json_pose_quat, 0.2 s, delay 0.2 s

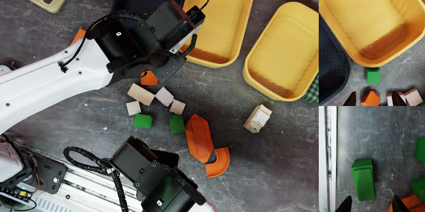R 112 5 81, 5 13 -99, 98 18 8, 49. L 365 66 115, 40 -23 -89, -47 -88 1, 46. Camera 154 22 743, 14 4 -99, 36 -93 2
{"right": {"position": [0.112, 0.005, 0.081], "rotation": [0.021, -0.638, -0.767, -0.067], "gripper": 0.049}, "left": {"position": [0.365, 0.066, 0.115], "rotation": [0.063, 0.942, -0.237, 0.228], "gripper": 0.046}}

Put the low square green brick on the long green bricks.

{"right": {"position": [0.178, -0.001, 0.122], "rotation": [0.122, -0.871, -0.467, -0.088], "gripper": 0.050}, "left": {"position": [0.368, 0.065, 0.102], "rotation": [0.064, 0.941, -0.237, 0.232], "gripper": 0.047}}
